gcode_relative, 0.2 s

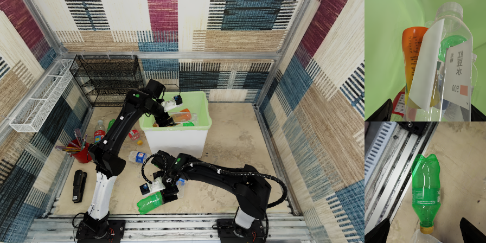R 124 46 112, -22 43 -88, 91 42 -2, 89. L 440 11 242, 29 -45 -84, -92 -36 -13, 82. Camera -107 -49 914, 61 -1 -79, -1 -100 0

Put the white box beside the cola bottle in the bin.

T1 G91 G1 X-2.8 Y8.7 Z-16.1 A0.1 B0.1 C0.1 S90.1
T2 G91 G1 X0.3 Y-3.4 Z3.6 A-2.7 B1.8 C2.7 S89.8
